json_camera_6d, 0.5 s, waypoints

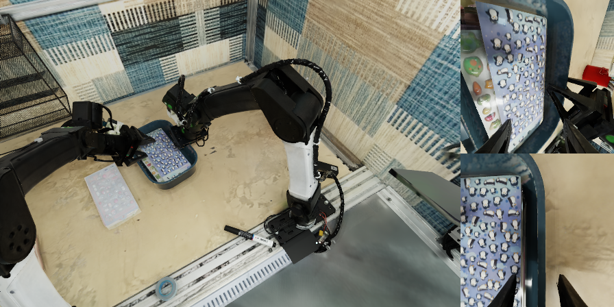R -156 -39 828, -37 34 86, 78 -39 49, 45. L -252 -18 754, 57 4 82, 54 -77 -34, 54. Camera 701, 0 -58 -81
{"right": {"position": [-0.156, -0.039, 0.828], "rotation": [-0.500, -0.858, 0.120, 0.782, -0.388, 0.489], "gripper": 0.045}, "left": {"position": [-0.252, -0.018, 0.754], "rotation": [-0.621, -0.638, 0.456, 0.541, -0.769, -0.340], "gripper": 0.054}}

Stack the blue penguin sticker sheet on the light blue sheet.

{"right": {"position": [-0.154, -0.030, 0.840], "rotation": [-0.509, -0.851, 0.128, 0.778, -0.391, 0.492], "gripper": 0.046}, "left": {"position": [-0.253, -0.008, 0.758], "rotation": [-0.626, -0.621, 0.472, 0.535, -0.782, -0.320], "gripper": 0.054}}
